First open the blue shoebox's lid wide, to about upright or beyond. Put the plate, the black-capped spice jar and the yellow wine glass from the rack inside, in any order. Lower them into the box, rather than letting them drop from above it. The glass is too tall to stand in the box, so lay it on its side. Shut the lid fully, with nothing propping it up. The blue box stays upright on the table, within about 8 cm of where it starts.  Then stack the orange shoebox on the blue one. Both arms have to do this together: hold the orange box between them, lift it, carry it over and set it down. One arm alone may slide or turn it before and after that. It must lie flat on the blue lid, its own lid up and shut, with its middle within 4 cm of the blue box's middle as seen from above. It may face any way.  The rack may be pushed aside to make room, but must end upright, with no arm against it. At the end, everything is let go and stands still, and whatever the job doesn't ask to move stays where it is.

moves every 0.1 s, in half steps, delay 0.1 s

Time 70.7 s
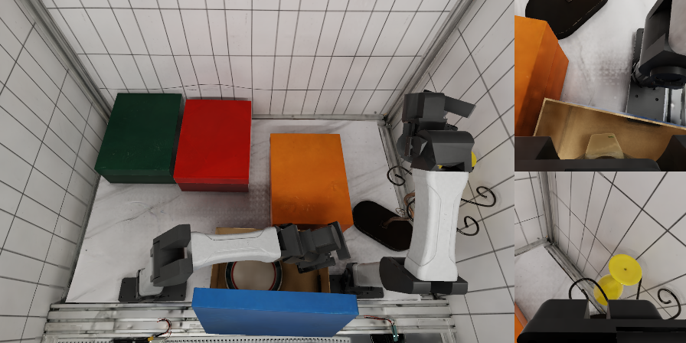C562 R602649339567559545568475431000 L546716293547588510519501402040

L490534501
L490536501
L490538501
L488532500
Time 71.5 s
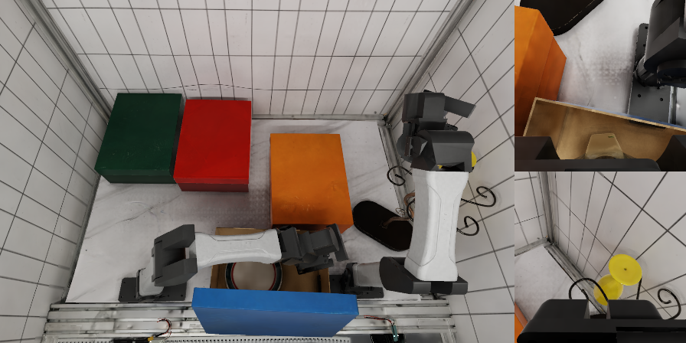C562 R602649339567559545568475431000 L546720293548587510520501402040

L487516502
L493508500
L496502502
hold
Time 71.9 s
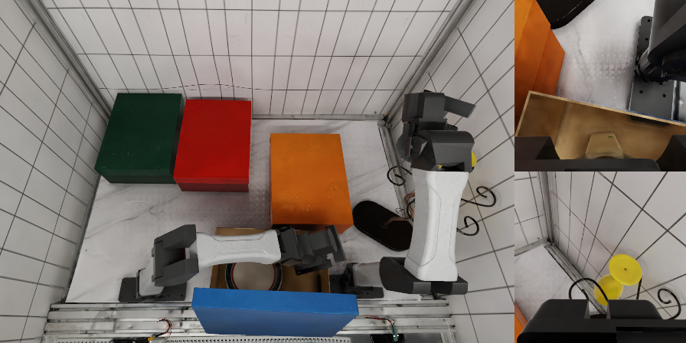C562 R602649339567559545568475431000 L544722293546588510520501402040

hold
L499500502501500498527
L499500502501500498527
L499498502500500500526
L497496501500500500506
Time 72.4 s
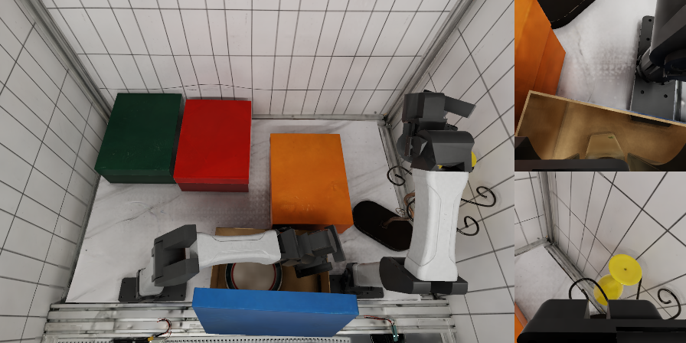C562 R602649339567559545568475431000 L545722293547588510520501402068

L496496500
L496498500
L496498500
L496496500
L496498500
L496498500
L496498500
L496498500
L496498500
L496498500
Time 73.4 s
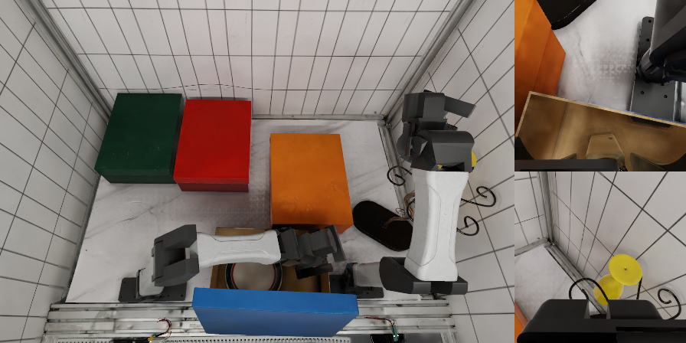C562 R602649339567559545568475431000 L545722293546588510520501402066

hold
hold
hold
hold
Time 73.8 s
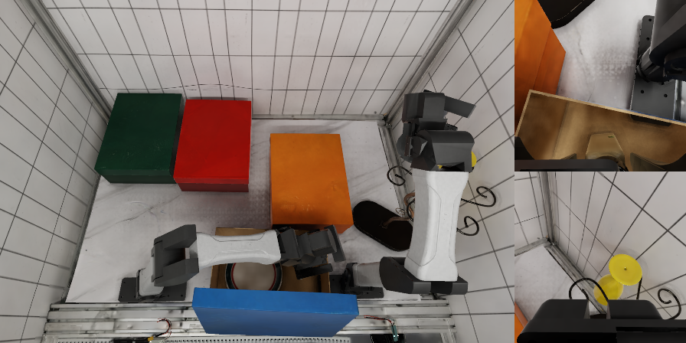C562 R602649339567559545568475431000 L544722293546588510520501402066

hold
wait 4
R501522503494504501500 L491482499
R501544506489508503500 L480466497
R500566504481508505500 L471448494
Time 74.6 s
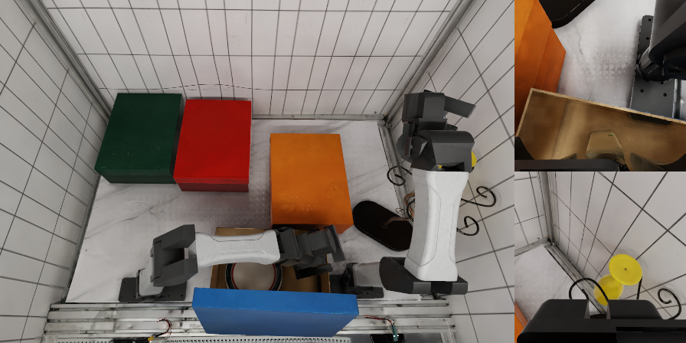C562 R602650339567560543568474431000 L543720293546588510520501402066

R500576504477510507500 L468438492
R491566495478498512500 L462436493
R480554483480486518500 L455440496501498503500
R476534466485474517500 L446444507500492504500
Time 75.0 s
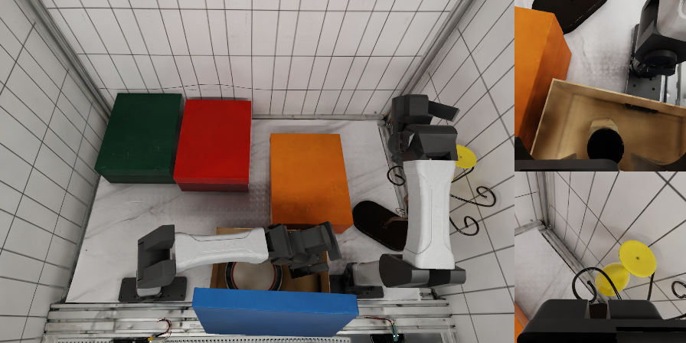C562 R601661339564569535569469434000 L538709292548587511520501402066

R472514454491466515500 L439448519501488503500
R474502444493460507500 L434456530499484502500
R477502441490456501500 L430464541501480503500
R484508443489458495500 L429472550501476503500
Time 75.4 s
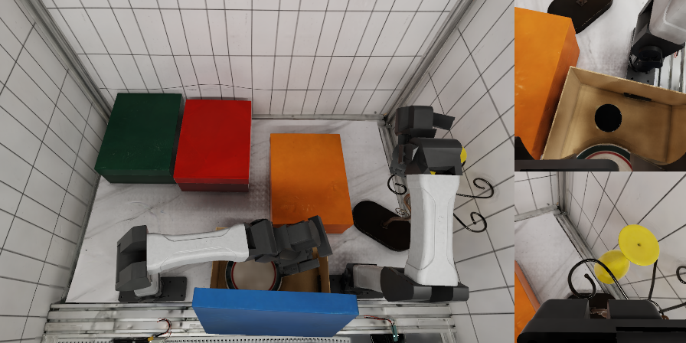C562 R597662330553573543581472449000 L528699296549586514526501404066

R488510448487460490500 L429478550501476503500
R495508450488468485500 L430482549501476503500
R503506450486474484500 L429482550500474500500
R510508452488484481500 L431484551500474500500
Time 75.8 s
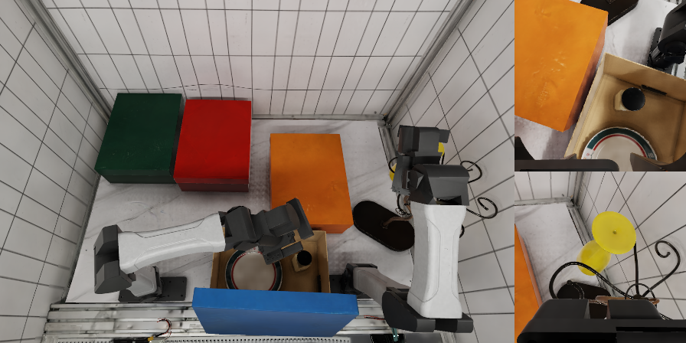C562 R596662322550572548586466462000 L516694304548585521538502407066

R516512451490492478500 L431484551500472500500
R517508454498496473500 L432486550503472499500
R521500459506500471500 L432488550503474499500
R521474470516498474500 L429492550503474499500
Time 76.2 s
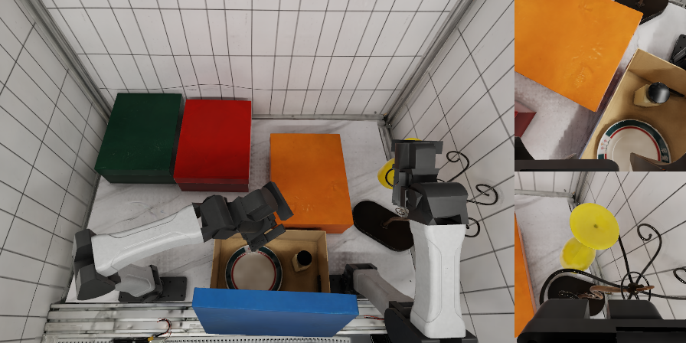C562 R596663316553567551585458467000 L504690312546584529550502414066

R519454484524498477500 L429490550501472498500
R516434501527492479500 L429492550501472498500
R510418511528486482500 L428492548501472498500
R505412529524482477500 L429494546503472499500
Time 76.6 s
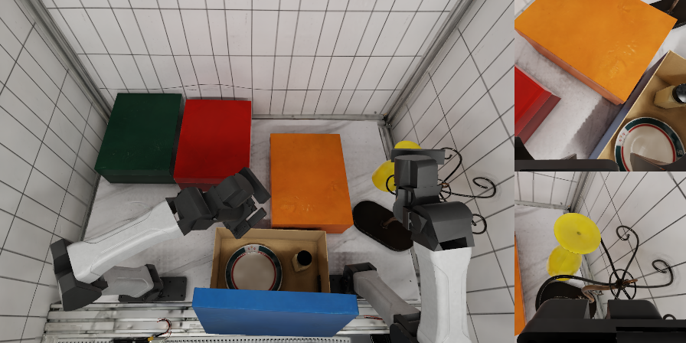C562 R598655315555557562583456466000 L492687320543582538563502423066

R500416542518478471500 L429496543503472499500
R492438559504476463500 L429496543504472498500
R489454571494478456500 L426496544504472498500
R484470575487480452500 L426496544504472498500
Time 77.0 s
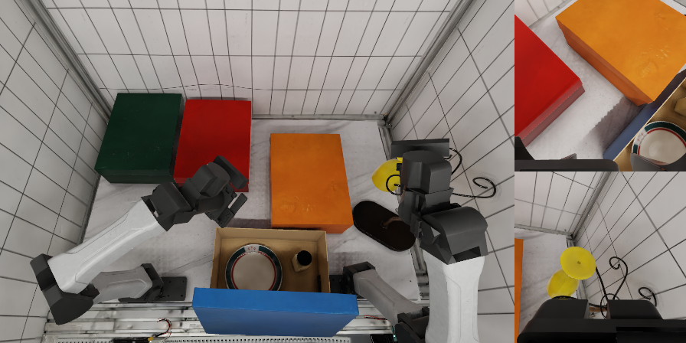C562 R595647324552547571580445478000 L479685327539579547576502435066

R485476570484482450500 L427496542504474498500
R485482559484482450500 L428498540504474498500
R485488552482484449500 L429498539504474498500
R483498546479486447500 L430496537505476496500
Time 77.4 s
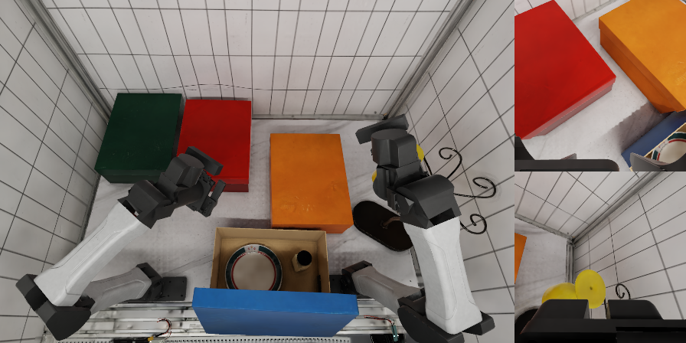C562 R591646335552543573568427495000 L465683334531577556586503449066

R481506547474486447500 L430494537505476496500
R480514544472488445500 L430494537506476494500
R482514541473488448500 L435492537506476494500
R483516534473490448500 L462496528505486496500
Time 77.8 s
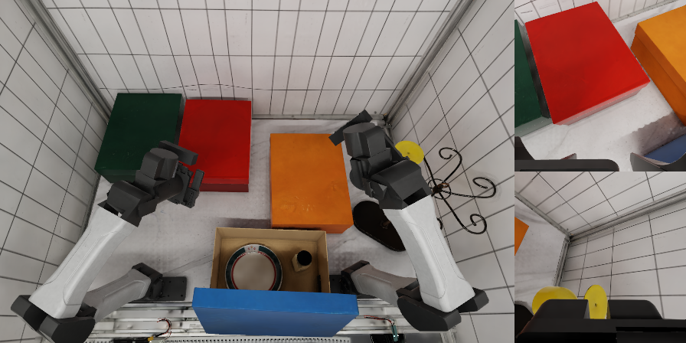C562 R587649341555541572551414510000 L453682338522575562593502464066

R483518532473490448500 L488498519503496495500
R486520527471490447500 L506500513
R489522521471490447500 L512502512502506497500
R495522516471492447500 L509500512
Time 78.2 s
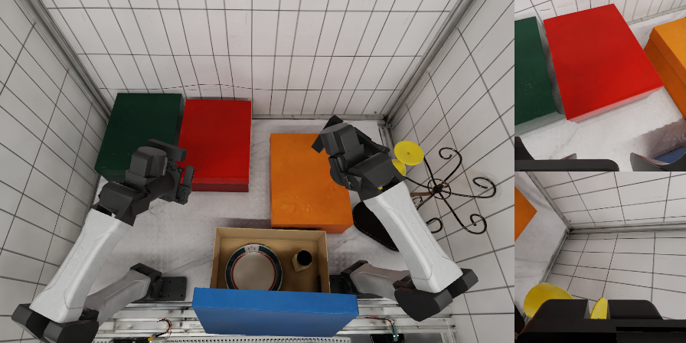C562 R585653345560539570526408529000 L450682339521574563594502466066

R498520511469492448500 L508500514
R500520507469492448500 L507500511
R502520504469492448500 L504502509
R504520500467492447500 L503504507
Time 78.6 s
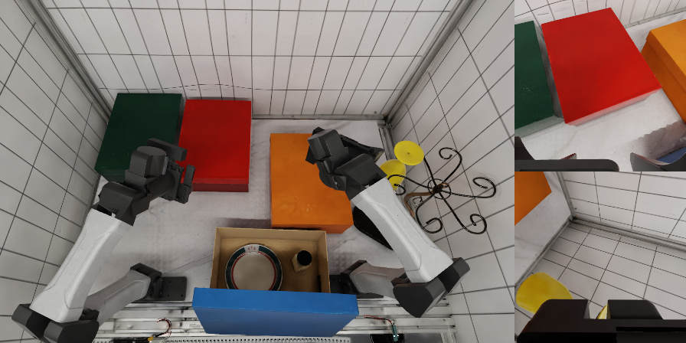C562 R585657346564537568506410543000 L451681340523573564594501465066

R507518497467494447500 L500506504
R509516494469494448500 L499504502
R508516491469494448500
R509514489469494448500
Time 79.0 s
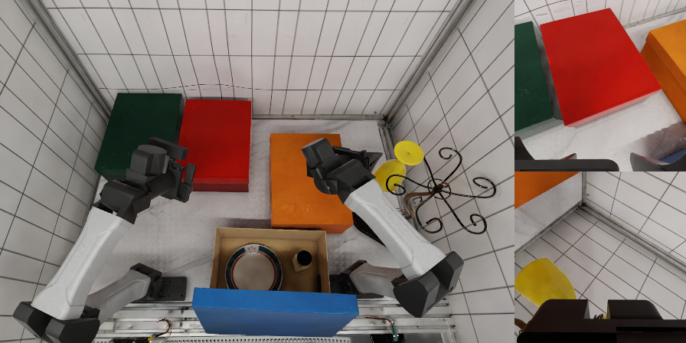C562 R587661346569533564483421559000 L451681341523573564594501465066

R509506485470494449500
R513502480470494449500
R514498478470496449500
R513498475470496449500
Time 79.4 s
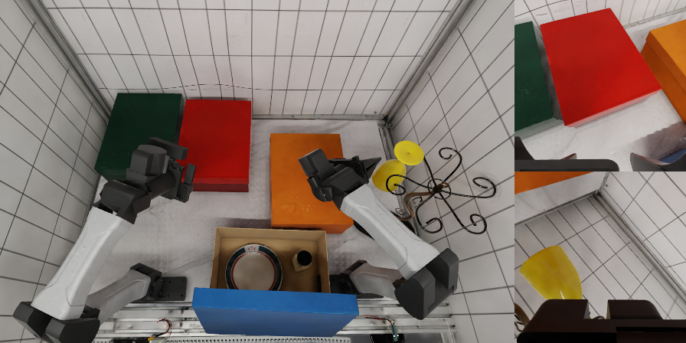C562 R588663344574527561463441572000 L451681341523573564594501465066

R513498475470496449500
R512498472470496449500
R512494472470498449500
R510490473472498450500
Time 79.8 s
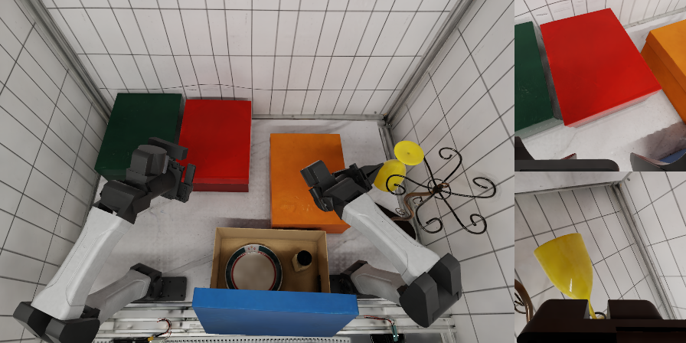C562 R590664341578521559450464579000 L451681341523573564594501465066

R509490475473498453500
R506490478477500460500
R506490478479500461500
R504492479479500461500
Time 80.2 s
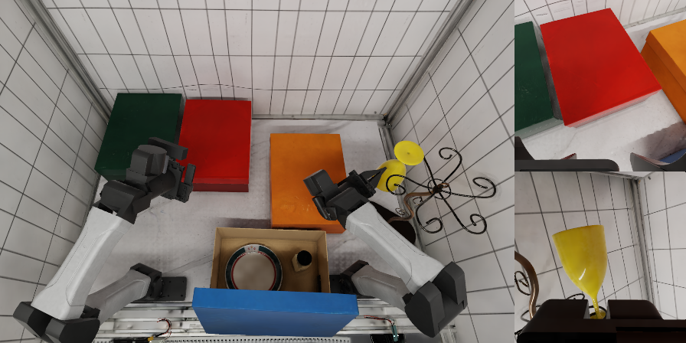C562 R591663339580515558445481581000 L451681341523573564594501465066

R506496475477500460500
R504490482486500470500
R500490488494502480500
R500490493498502487500
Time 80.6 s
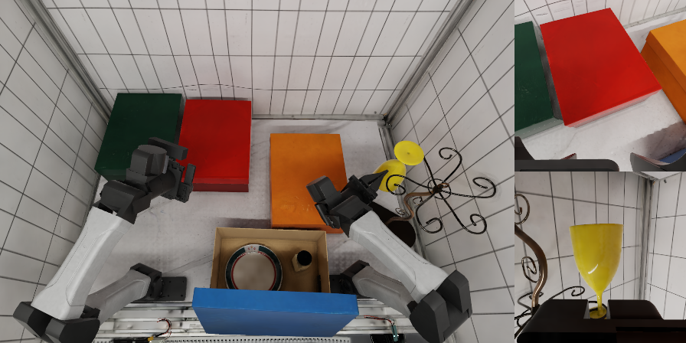C562 R592662337581510558442496582000 L451682341523573564594501465066

R499494494501502491500
R500496493501502491500
R500496493501502491500
R500498493501502494500
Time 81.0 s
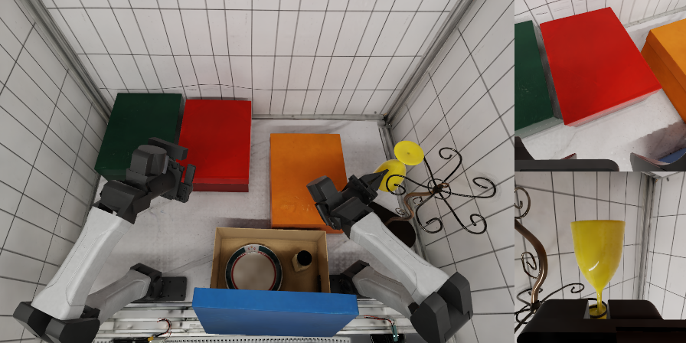C562 R591662337581508558442497582000 L451682341523574564594501465066

R501498494
R503498495
R502500497
hold
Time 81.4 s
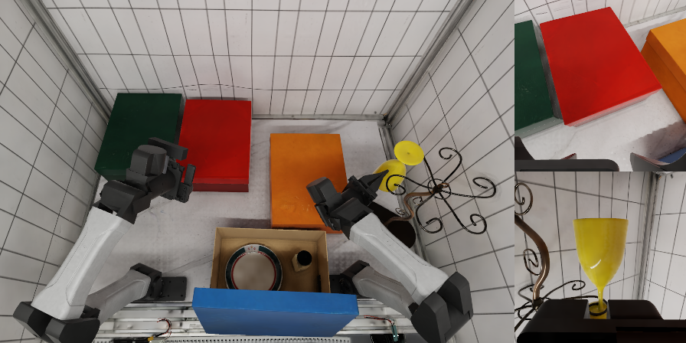C562 R592661336582506557443498582000 L451682341523574564594501465066

hold
hold
R509502512499506502536
R517500522497514501536
R526502535497522501529
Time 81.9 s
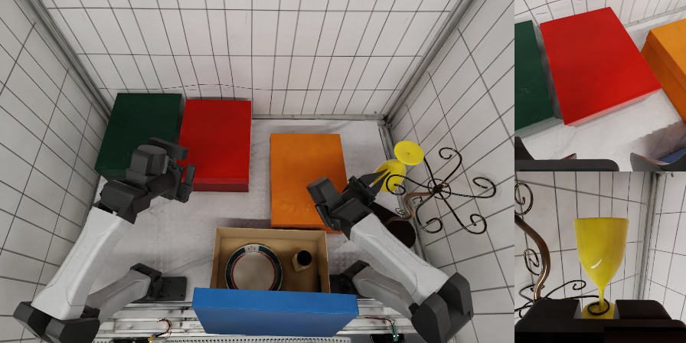C562 R592662337583506555445498583029 L451682341523574564594501465066

R530498542499526502507
R534492544504526505500
R535488538507524507500
R528490527509516505500
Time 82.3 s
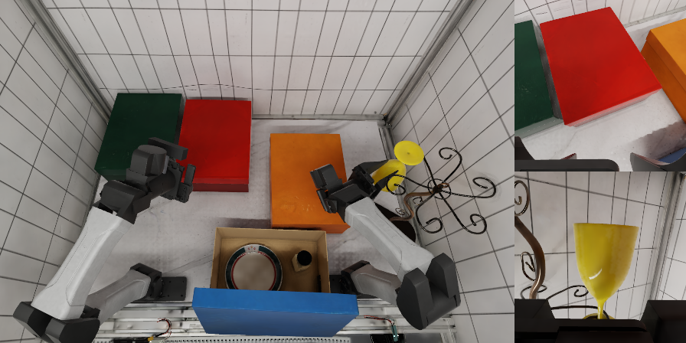C562 R598663343591506542458503591036 L451682341523574564594501465066

R524492522509514505500
R522494518507512504500
R522496521502512504500
R517494518502510504500
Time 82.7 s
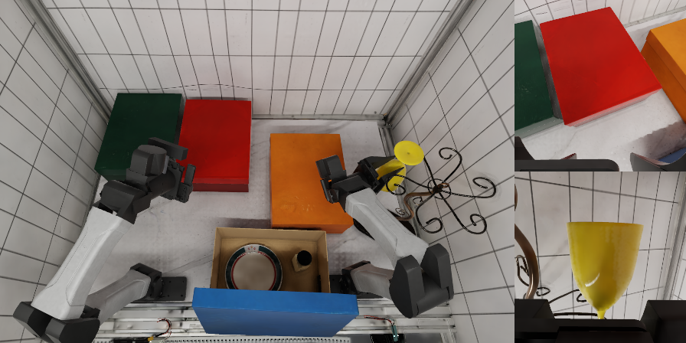C562 R602663344594506535465501594036 L451682341523574564594501465066

R517494515505508503500
R518494513503508502500
R519498514502508504500
R518498516501508503500
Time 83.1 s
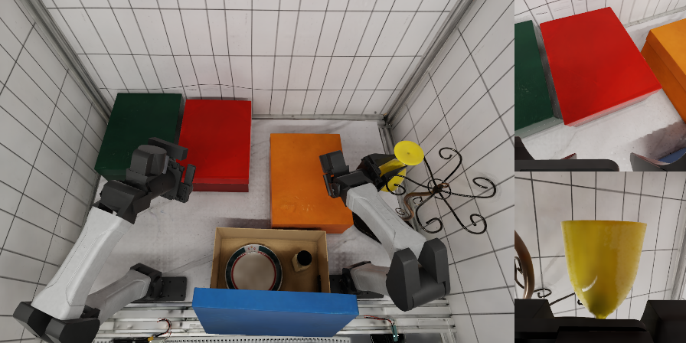C562 R604663345595506531469499595036 L451682341523574564594501465066

R511498516
R505496515
R502492513
R503494511
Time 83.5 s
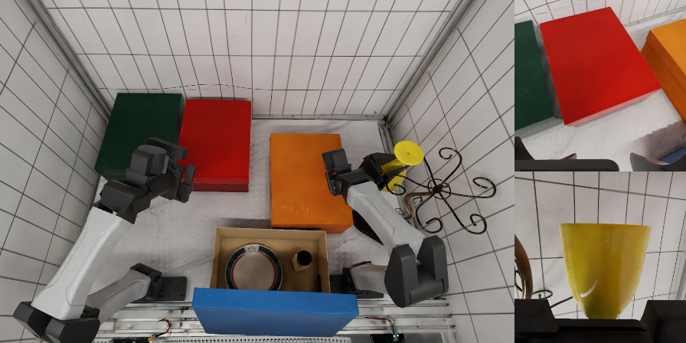C562 R605663345595506529471499596036 L451682341523574564594501465066

R503496511
R504496509
R502498508
R501500506
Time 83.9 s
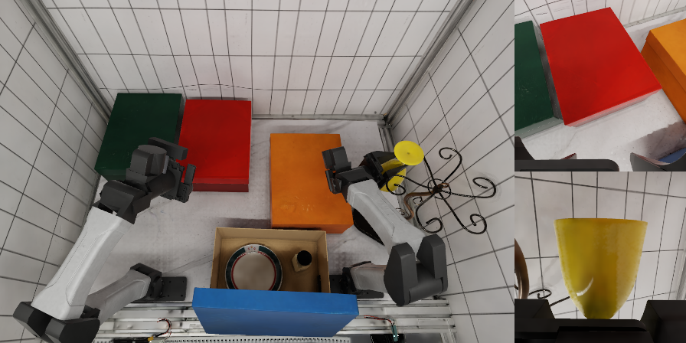C562 R605662346596506529471498596036 L451682341523573564594501465066

R501502506
R501504503
R502504501
hold
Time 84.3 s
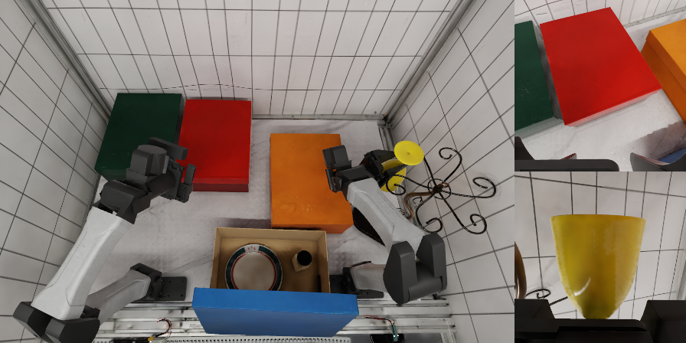C562 R605662347596507529471499596036 L451682341523573564594501465066

R500502500500500500465
R500502500500500500465
R500502500500500500480
R500504500499500502495
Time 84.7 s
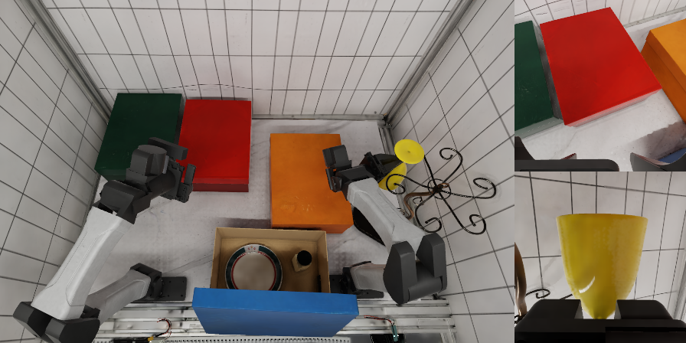C562 R605662347596506528472498596006 L451682341523573564594501465066

R500504500499498502495
R499504502499498502495
R499504502
R500504500
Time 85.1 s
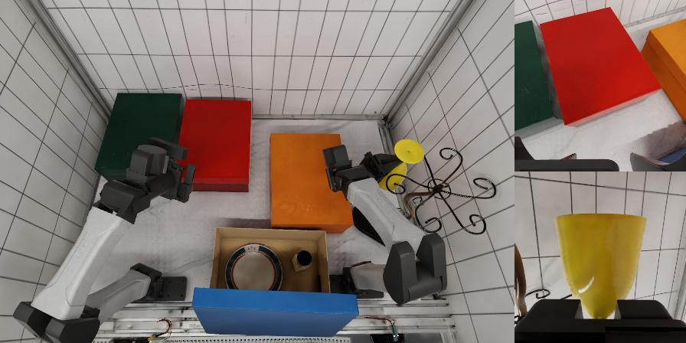C562 R605662347596506529472497596006 L451682341523573564594501465066

R500504500
R499504497
R501504498
R501504498
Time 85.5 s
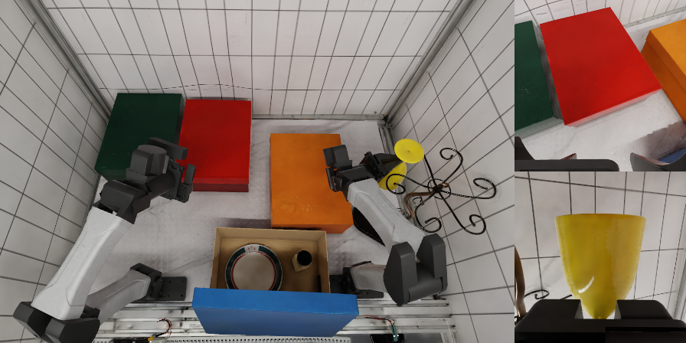C562 R605662347596507529471498596006 L451682341523573564594501465066

R501504498
R501504498
R501504498
R501504498
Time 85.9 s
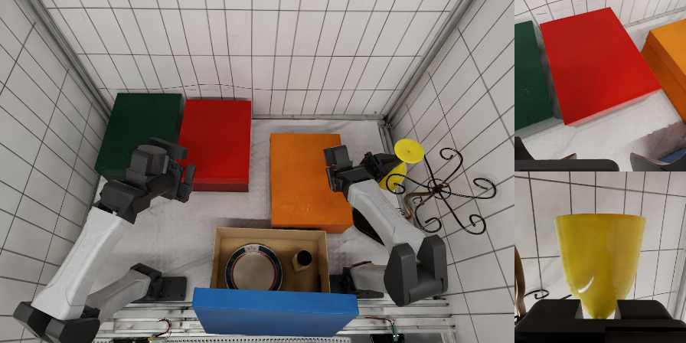C562 R605662347595507529471498596006 L451682341523573564594501465066

R500504500
R500504500
R500504500
R499498497
R499494494
R496488495503500499495
R496482495
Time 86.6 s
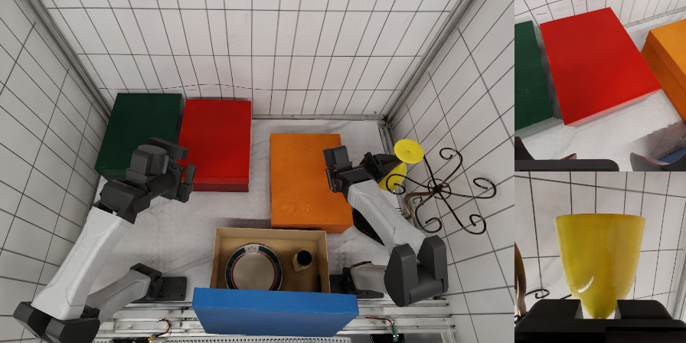C562 R605662346595507530470499595006 L451682341523573564594501465066

R496480502503500499495
R492478509
R492478516
R492480521506500499495
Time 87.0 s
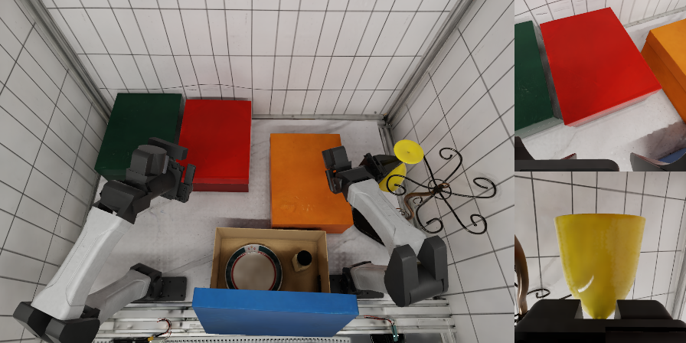C562 R605662347595508530470499595006 L451682341523573564594501465066

R497480524507504497495
R502480527505506496495
R509480527505508496495
R512478522505510496495
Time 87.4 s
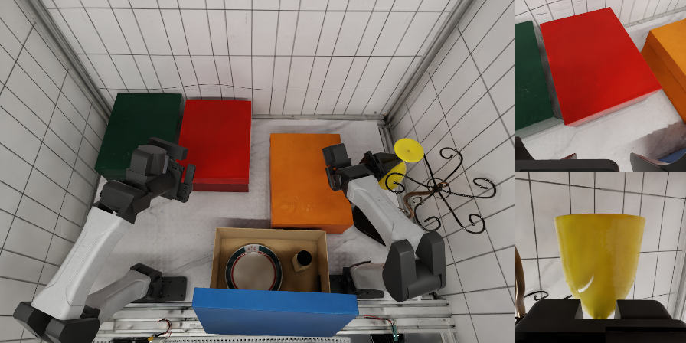C562 R606662348596508527473498596006 L451682341523573564594501465066

R517478518503510495495
R518478516503512495495
R521480515503512495495
R524480515503514495495
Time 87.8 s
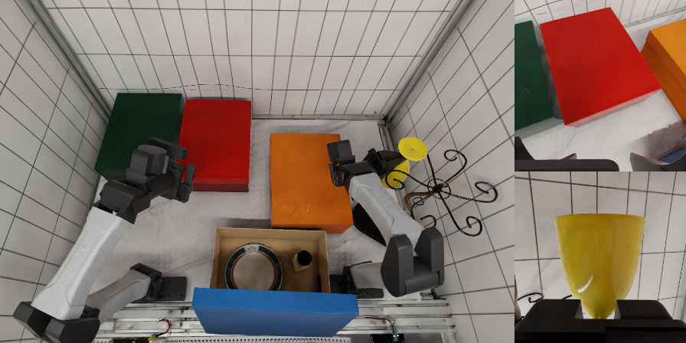C562 R609662349597508523477498597006 L451682341523573564594501465066

R525480513503514495495
R526480511505514496495
R525480509505514496495
R526480504505514496495
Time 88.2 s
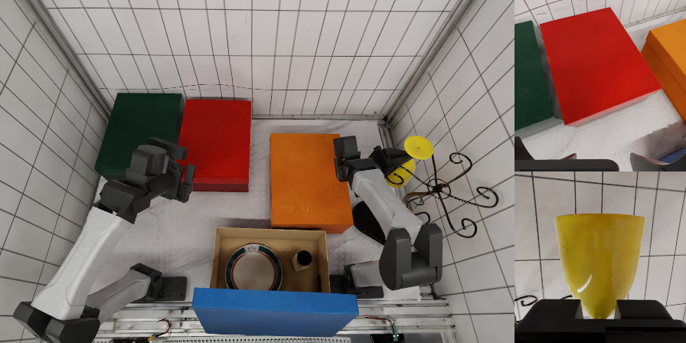C562 R613662349598508517483499599006 L451682341523573564594501465066

R517480503503510495495
R513482498503508495495
R511482493503508495495
R512482491503508495495
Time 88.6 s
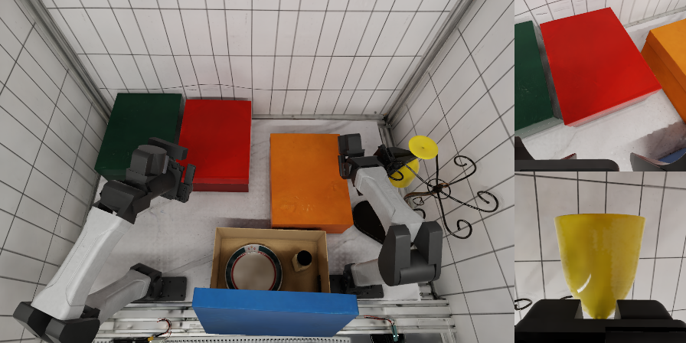C562 R615662349599508515485499599006 L451682341523573564594501465066

R515484488503508495495
R513484482503508495495
R512486481503508495495
R510486483503506495495
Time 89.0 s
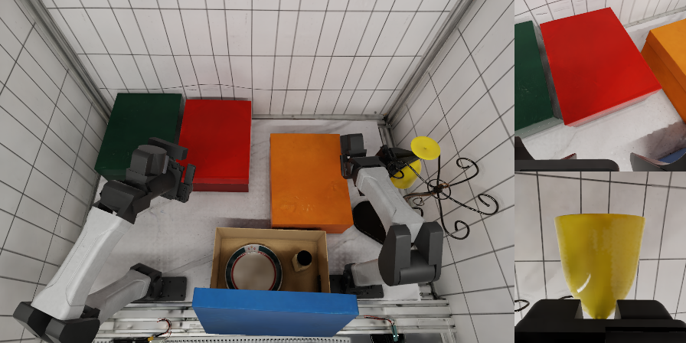C562 R616662348599508513487499599006 L451682341523573564594501465066

R508486486503506495495
R505486489503506495495
R506486490503506495495
R505484491503506495495
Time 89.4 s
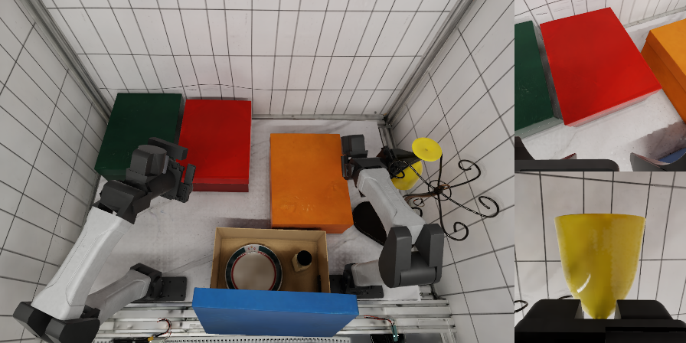C562 R617662347599508513487499599006 L451682341523573564594501465066

R505484491503506495495
R504484493505504496495
R502486497505504496495
R499486497
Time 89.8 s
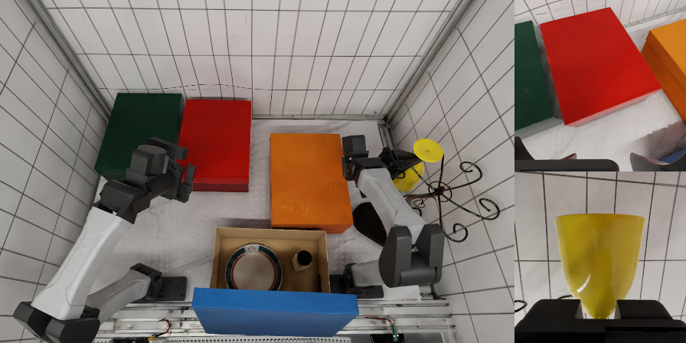C562 R617662347599508511489500599006 L451682341523573564594501465066

R498486499
R498486499
R497488501
R496490502
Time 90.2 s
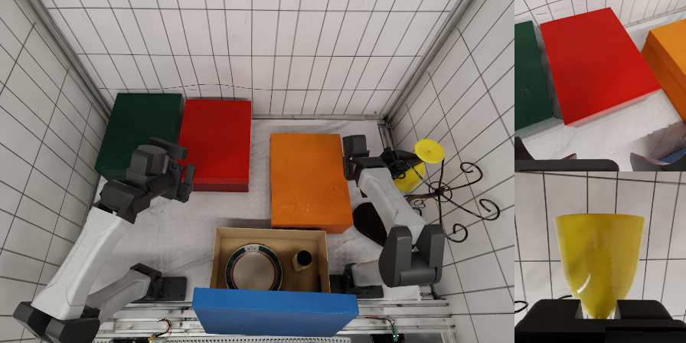C562 R618661346599508511489498599006 L451682341523573564594501465066

R496492502
R497496505
R497498505
R498502503
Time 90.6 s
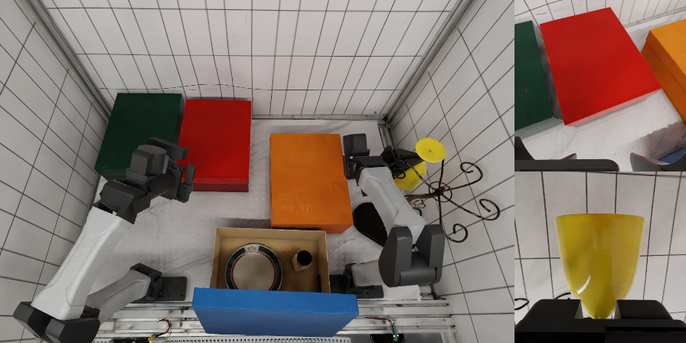C562 R618660346599506510490497599006 L451682341523573564594501465066

hold
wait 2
R501498506
R501496510501500498495
R502494515
